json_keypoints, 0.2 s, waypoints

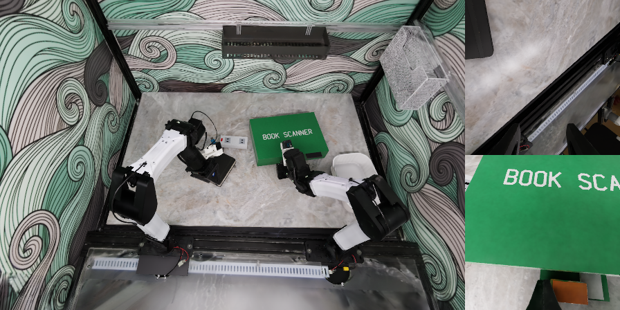R 340 -138 52, 71 18 -68, 24 -97 1, 0. L 204 137 152, -30 -49 -82, -34 -75 57, 45. Camera -159 45 956, 50 3 -86, 3 -100 -1
{"right": {"points": [254.7, -159.0, 133.2, 337.8, -128.2, 51.6, 342.7, -147.6, 51.7]}, "left": {"points": [240.4, 195.4, 250.1, 193.1, 112.8, 170.2, 215.1, 161.5, 133.2]}}

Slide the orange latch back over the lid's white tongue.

{"right": {"points": [254.9, -177.2, 132.6, 338.4, -144.3, 52.4, 343.6, -163.6, 52.3]}, "left": {"points": [239.9, 195.8, 250.1, 192.8, 113.2, 170.2, 214.7, 161.6, 133.4]}}
